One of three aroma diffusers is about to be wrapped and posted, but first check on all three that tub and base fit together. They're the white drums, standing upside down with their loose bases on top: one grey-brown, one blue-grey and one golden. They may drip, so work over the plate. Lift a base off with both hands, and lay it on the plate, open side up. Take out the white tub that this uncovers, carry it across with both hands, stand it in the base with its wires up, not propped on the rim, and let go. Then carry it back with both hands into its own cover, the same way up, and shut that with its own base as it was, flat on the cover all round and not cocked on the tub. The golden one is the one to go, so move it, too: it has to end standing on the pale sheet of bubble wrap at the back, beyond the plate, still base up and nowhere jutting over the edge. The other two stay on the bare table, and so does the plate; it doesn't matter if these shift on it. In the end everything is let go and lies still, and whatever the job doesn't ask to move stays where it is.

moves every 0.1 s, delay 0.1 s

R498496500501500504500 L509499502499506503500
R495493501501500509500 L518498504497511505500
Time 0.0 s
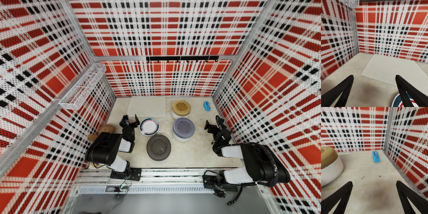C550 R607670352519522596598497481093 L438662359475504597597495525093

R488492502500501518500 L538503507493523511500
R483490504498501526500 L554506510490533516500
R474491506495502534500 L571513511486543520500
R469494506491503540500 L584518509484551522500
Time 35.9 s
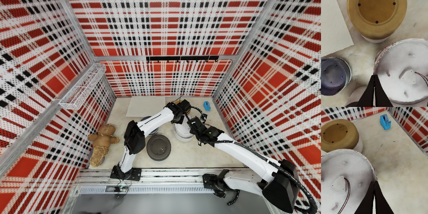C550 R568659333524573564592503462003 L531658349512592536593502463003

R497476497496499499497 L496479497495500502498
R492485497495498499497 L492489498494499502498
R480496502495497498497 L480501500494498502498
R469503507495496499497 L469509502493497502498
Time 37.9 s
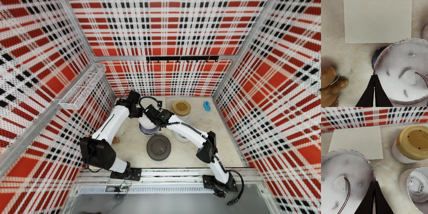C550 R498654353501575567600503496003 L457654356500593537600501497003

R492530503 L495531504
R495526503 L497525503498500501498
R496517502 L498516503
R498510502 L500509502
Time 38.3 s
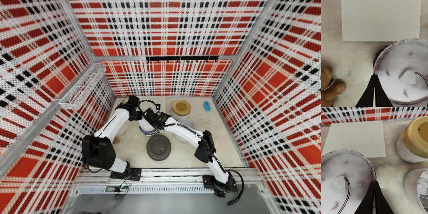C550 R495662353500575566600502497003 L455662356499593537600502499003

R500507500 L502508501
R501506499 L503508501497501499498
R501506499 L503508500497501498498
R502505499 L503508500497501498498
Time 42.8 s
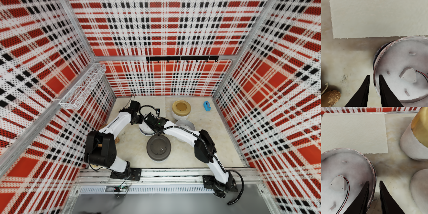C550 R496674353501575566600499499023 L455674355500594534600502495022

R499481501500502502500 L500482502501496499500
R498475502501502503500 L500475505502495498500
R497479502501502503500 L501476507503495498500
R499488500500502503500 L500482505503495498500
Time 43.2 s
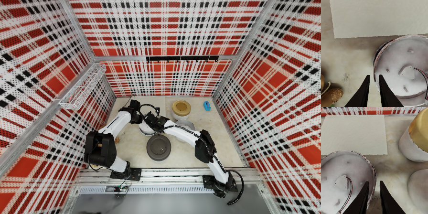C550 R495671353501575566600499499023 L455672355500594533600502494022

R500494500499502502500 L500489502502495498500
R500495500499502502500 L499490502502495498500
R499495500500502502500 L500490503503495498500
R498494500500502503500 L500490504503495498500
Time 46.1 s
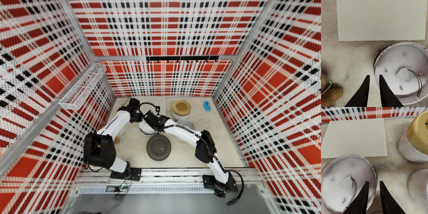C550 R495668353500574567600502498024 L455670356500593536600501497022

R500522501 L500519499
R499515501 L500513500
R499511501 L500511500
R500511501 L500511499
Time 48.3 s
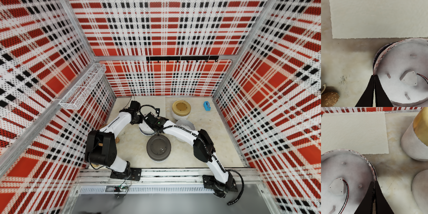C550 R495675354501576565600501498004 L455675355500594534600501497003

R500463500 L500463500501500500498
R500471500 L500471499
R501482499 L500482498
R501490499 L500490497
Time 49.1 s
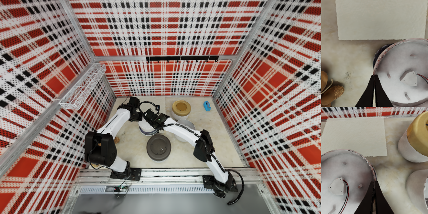C550 R495667354501576565600500498004 L455667356500594533600501497003

R501493501 L500492499
R500495502 L500494501
R500496501 L500495501
R501497501 L500496502
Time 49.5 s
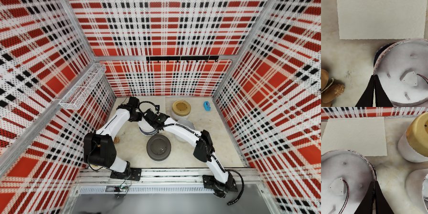C550 R495666354501576565600500499004 L455666355500594533600501498003

R501498501 L500497502
R501499501 L501498502
R501498501 L501498502
L501498502
L500498502
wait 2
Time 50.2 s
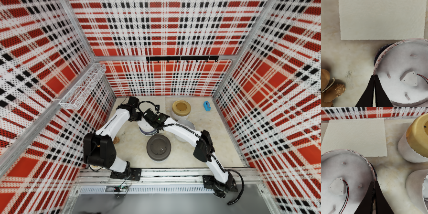C550 R495665354500576565600501498004 L455666356499594534600502498003

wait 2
R502496499 L501495499
R503491498 L501491498
R506481497 L503481497
R510473496500501499497 L506474495
R521468492500503499497 L516469494499501500498
R531466490500504499497 L526468493499502499498
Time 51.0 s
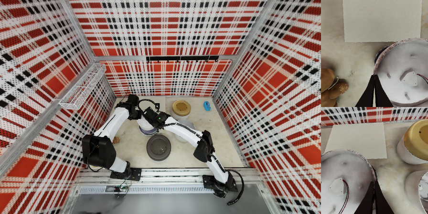C550 R494661354500574567600502498004 L454661356498593536600503497003

R545473486499506499497 L541475491498503499498
R553482483498507499497 L550484491497504499498
R560496481496508499497 L558497491496505499498
R562506483495508500497 L560507493495506499498
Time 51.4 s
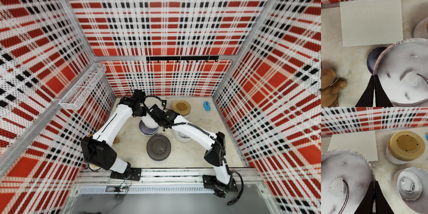C550 R508648351505571570600502491004 L468647355501592540599503490003

R562512483495508500497 L561512493495506500498
R561512482495508501497 L561511494496506500498
R561511481496508501497 L560509493496506501498
R560510480496509501497 L560508492496507501498
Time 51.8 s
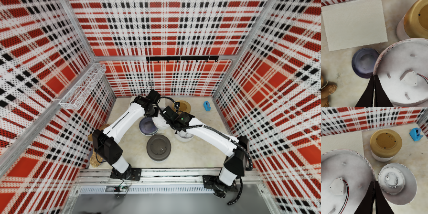C550 R529648346512572569598501482004 L489648354506592539598502481003

R560510479496509501497 L560509491496507501498
R560510479495508500497 L560509490496507501498
R558511478495508500497 L558510489496507501498
R557511478495508500497 L558510489496507502498
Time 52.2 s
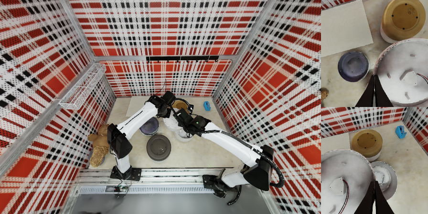C550 R548647340518572567596502472004 L510647353510592538596502471003

R549512480495507501497 L550511489496506502498
R542514482495506501497 L543512490496505502498
R528518486495503501497 L528517491496503502498
R519521489495502502497 L519520493496502502498
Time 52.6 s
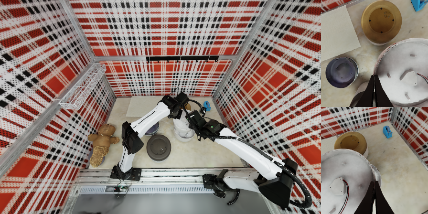C550 R565647336524571566593501464004 L527647351514591538593501463003

R509522492495501502497 L509521494496500503498
R505521494495500501497 L504521496496500503498
R503518495495500501497 L501518496496499502498
R503516495495500501497 L501517496496499502498
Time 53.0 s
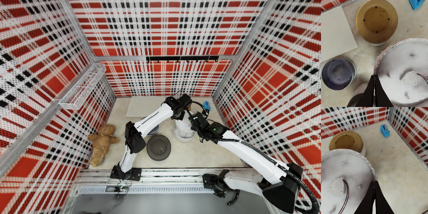C550 R567649334524571566593502463004 L531649350514591538592502462003

R503515494494500500497 L501517496495499502498
R503514494494500500497 L501516495496499502498
R503514494494500500497 L501516495496499502498
R503514494494500500497 L501516495495499502498
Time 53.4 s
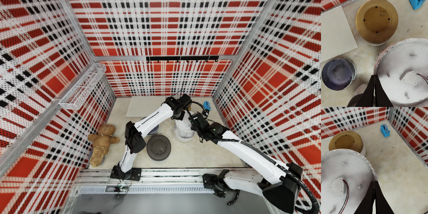C550 R567650335524571566593503463004 L531650350514591538592502462003

R502513495495500500497 L501514496496499502498
R502511495496500500497 L501511497497500501498
R501508497497500500497 L500508497
R500504498 L499505499
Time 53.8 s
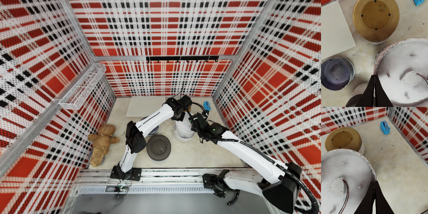C550 R568653334524574563593502463004 L531652349513593535592501462003

hold
hold
hold
hold
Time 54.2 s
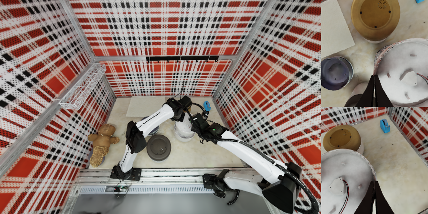C550 R568653333524574562593501463004 L531654349513593534592501462003

R500499501 L499499500
hold
R500499500 L499499500500500501498
R500499500499500500497 L500499500
R499501500 L500501500499500500498
R498503501 L500504500
R498510501 L500511501
R497516502500500501497 L500517502
R497523502 L500522502
R496524503 L499523502
R496524504503499501497 L499522502
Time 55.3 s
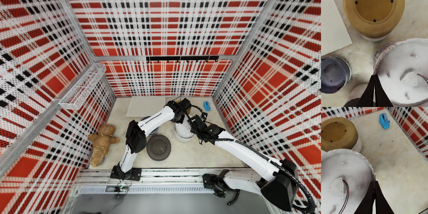C550 R569660332525576559592499462004 L532661348513594531592500461003

R496523505504499502497 L499520503503500498498
R496520506504499502497 L499515503504500499498
R496517506504499502497 L499513503504500499498
R497512505504499502497 L499507503504500499498
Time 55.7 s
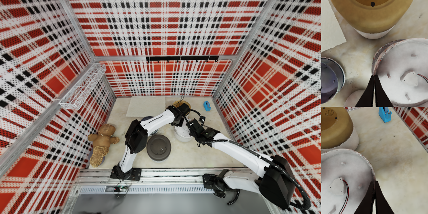C550 R569669332526577559592498462004 L532671348513594530592500461003

R498509505504499501497 L498504502503499500498
R498503505504499501497 L498498502503499500498
R498499505504499501497 L498495502
R499498504503499501497 L497494502
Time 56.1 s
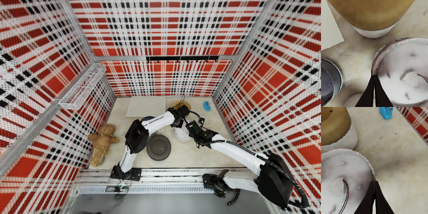C550 R569673331526577559592499462004 L532674348513594531592500461003

R499498504503499501497 L497494503
R499498504503499501497 L497494503
R499498504503499501497 L497494502
R499498504503499501497 L498495502
R499498503 L498495501
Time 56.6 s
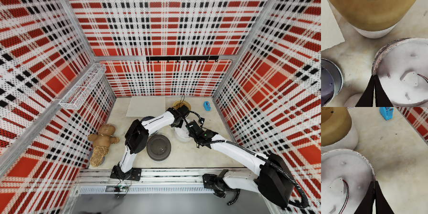C550 R569673332525576560593499462004 L532674348512594532592501462003

R500498502 L499496501
L500497500
R501498500 L501497499
R501498499 L501497499
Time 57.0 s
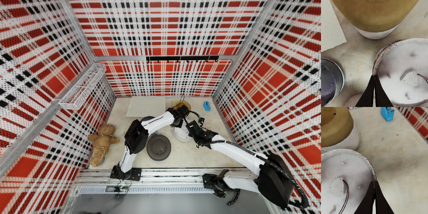C550 R568673333524575561593500463004 L531674348512594533593502462003

R501498499 L501497499
R501498499 L501497499
L501498499
hold
hold
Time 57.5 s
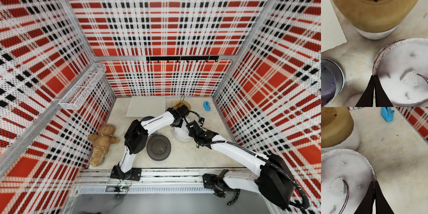C550 R569673333524575562593501463004 L531673348512593534593501462003

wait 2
R500502500 L501501500
R500504500 L501503500
R500507500 L501506500
R500510500 L501510500
R500512500 L500512500
R500512499 L500513500
R500510500 L500510500
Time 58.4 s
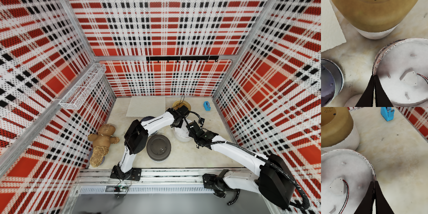C550 R569674333524575562593501463004 L532674348512593534592501462003

R500508500 L500508499
R499507501 L500507500
R499506501 L500507500
R499506501 L500507500
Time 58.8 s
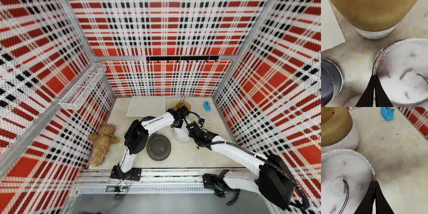C550 R569674332524575562593502463004 L532675348513593534592501462003

R499506501 L500506500
R499505501 L499505500
R499504501 L499504500
R499503500 L500503500
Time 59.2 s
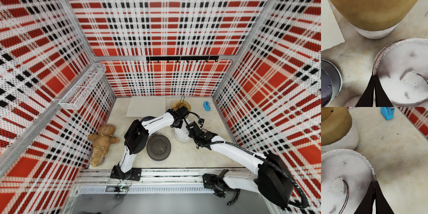C550 R569675332524575562593501463004 L532676348513593534592501462003

R500502500 L500502499
hold
hold
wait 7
R501501498499500499521 L499501499499500501522
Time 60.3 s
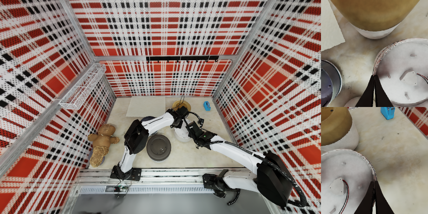C550 R569676333524575562593501463004 L532676348513593534593501462003

R501501498499500499521 L499501499499500501522
R501489498499500499515 L499489499499499501516
R498471501 L501475503
R495457504503499502500 L503464505502497498500
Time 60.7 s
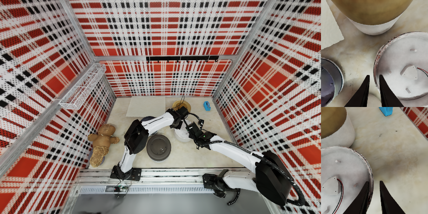C550 R570677331527577558593496462023 L530675347511595531591502459023

R494447507505499503500 L504461506502497497500
R494456507506499504500 L501474503501497498500
R495470504505499503500 L499488502501496499500
R497483502503500502500 L498499501500496500500
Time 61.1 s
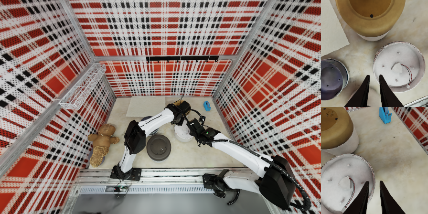C550 R570668332526576559593497463023 L532664348514594532591501458023

R496485503503500502500 L500500502501496500500
R495484505505500503500 L501499503501496499500
R494483507506500504500 L502499504502496498500
R494484507506500504500 L501498505502496498500
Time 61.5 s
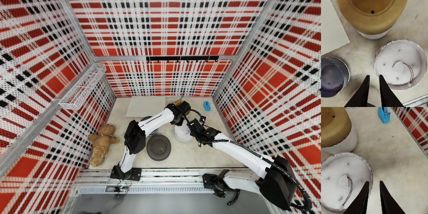C550 R570668331527577558593495463023 L531664347512594531591502458023

R495487505505500504500 L502499505502497498500
R496491504503500503500 L502499505502497499500
R497496502 L502499504
R498499502 L501499503
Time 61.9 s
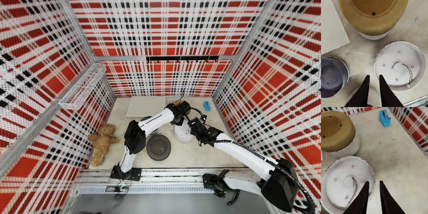C550 R570664332525575561593499462023 L531664348513594532592501461023

L501500502
L501500502
hold
hold
